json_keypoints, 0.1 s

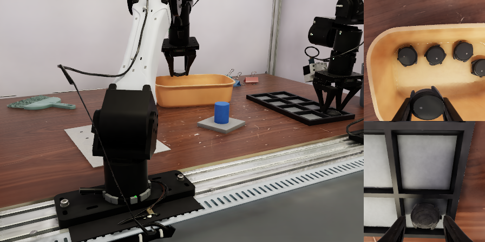R 158 -291 28, 7 1 -100, -6 -100 -1, 47. L 450 10 98, 27 -13 -95, -28 -96 5, 38. Camera -429 419 266, 86 -41 -32, -43 -90 0
{"right": {"points": [149.1, -292.1, 148.2, 159.6, -257.7, 28.9, 155.8, -324.9, 28.1]}, "left": {"points": [417.1, 25.8, 212.7, 441.8, -17.4, 99.8, 457.8, 38.0, 96.9]}}

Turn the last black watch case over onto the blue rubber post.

{"right": {"points": [149.2, -292.2, 148.3, 159.7, -258.5, 28.9, 155.9, -324.2, 28.2]}, "left": {"points": [417.6, 25.4, 211.6, 443.5, -14.5, 98.5, 457.6, 34.7, 96.0]}}
